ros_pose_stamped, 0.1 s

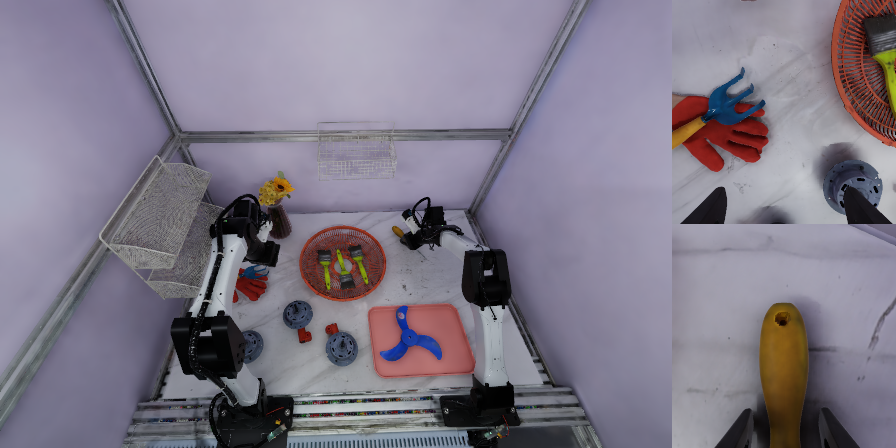R 588 -208 17, 52 37 -77, 57 -82 -1, 44. L 372 304 200, 33 -6 -94, -18 -98 0, 72. Camera -109 88 906, 66 -1 -75, -1 -100 0
right_pose: {position: {x: 0.5877, y: -0.2080, z: 0.0167}, orientation: {x: -0.898, y: -0.279, z: -0.322, w: 0.106}}
right_gripper: {position: 0.0435}
left_pose: {position: {x: 0.3723, y: 0.3043, z: 0.2002}, orientation: {x: 0.982, y: -0.088, z: 0.168, w: 0.014}}
left_gripper: {position: 0.0716}

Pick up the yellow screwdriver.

right_pose: {position: {x: 0.5880, y: -0.2084, z: 0.0170}, orientation: {x: -0.898, y: -0.278, z: -0.323, w: 0.105}}
right_gripper: {position: 0.0431}
left_pose: {position: {x: 0.3721, y: 0.3043, z: 0.2001}, orientation: {x: 0.982, y: -0.088, z: 0.168, w: 0.014}}
left_gripper: {position: 0.0707}
